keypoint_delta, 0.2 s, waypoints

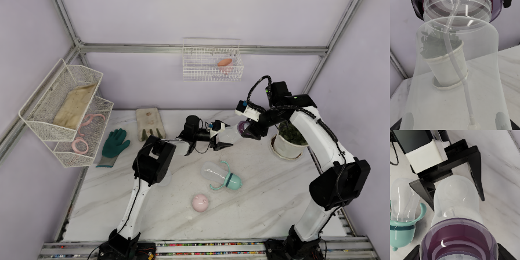R 221 620 539, -47 83 30, 38 -11 92, 68. L 172 714 573, 100 2 -4, -4 30 -95, 78. Camera 870, 2 76 65, 100 -2 0

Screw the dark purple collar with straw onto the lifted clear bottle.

R498510501500482544501520445 L501498500501487537498511459
